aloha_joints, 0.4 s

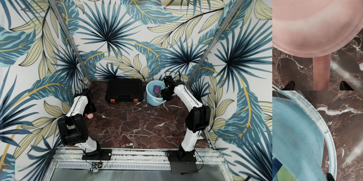R joints 14 110 102 -69 -2 80, 401 -199 157, 19 9 -98, -89 -40 -21, 15. L joints 15 91 70 -66 -12 -20, 265 413 111, -4 23 -97, 57 -79 -21, 59. Camera -97 47 886, 62 -1 -78, 1 -100 3
[0.255, 1.597, 1.216, -1.150, -0.212, -0.351, 0.63, 0.246, 1.911, 1.773, -1.205, -0.027, 1.396, 0.16]

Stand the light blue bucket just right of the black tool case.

[0.278, 1.627, 1.111, -0.959, -0.212, -0.300, 0.63, 0.246, 1.911, 1.773, -1.205, -0.027, 1.396, 0.00]
